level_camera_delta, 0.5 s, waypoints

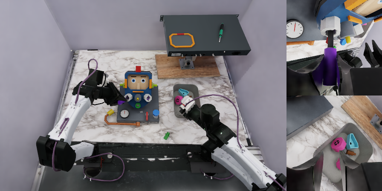R 216 787 385, -52 35 78, 66 -41 63, 30. L -106 759 406, 55 75 36, 67 -66 34, 22. Camera 956, 0 87 49, 100 -1 0

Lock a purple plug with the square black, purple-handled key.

R501500500500499500503 L501503504499500499487
